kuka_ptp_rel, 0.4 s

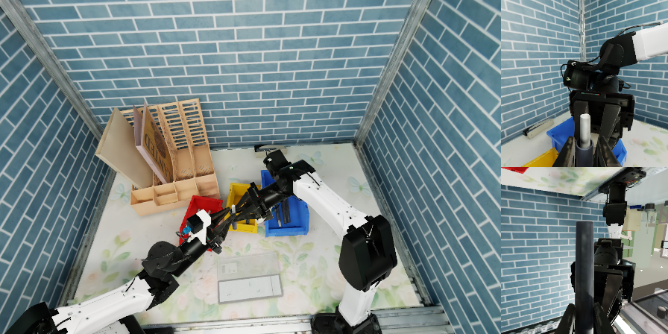R joints 24 105 91 -63 -75 103, 264 -2 259, -36 90 -24, -93 -37 -1, 14. L joints -47 70 26 56 4 1, 251 14 291, 61 -76 20, -77 -63 -3, 18. Camera -61 -36 888, 62 -2 -79, -6 -100 -2

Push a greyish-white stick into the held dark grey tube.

R: GRIP(0.0)
L: PTP_REL {A1 -0.29, A2 -0.55, A3 -0.16, A4 -0.39, A5 -0.28, A6 0.06}
L: GRIP(18.7)
